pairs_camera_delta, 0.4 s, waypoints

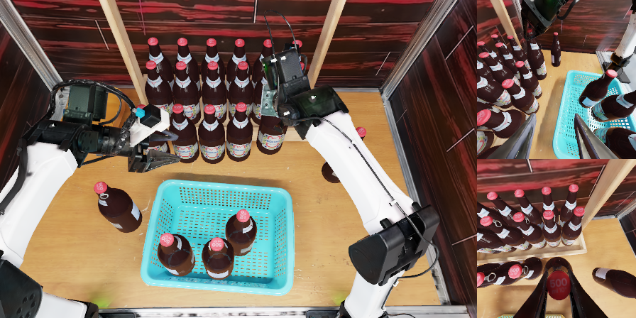R 101 -146 746, 2 -29 96, 100 9 1, 29. L -143 -24 682, 86 9 50, 18 86 -47, 55. Camera 867, 3 -48 -88

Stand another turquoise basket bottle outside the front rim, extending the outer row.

R: position x=-8 y=+17 z=+43 rotation rx=-0.8 ry=+0.5 rz=-0.8 grip=-29 | L: position x=+0 y=+1 z=+0 rotation rx=+0.4 ry=-0.1 rz=-0.2 grip=+1
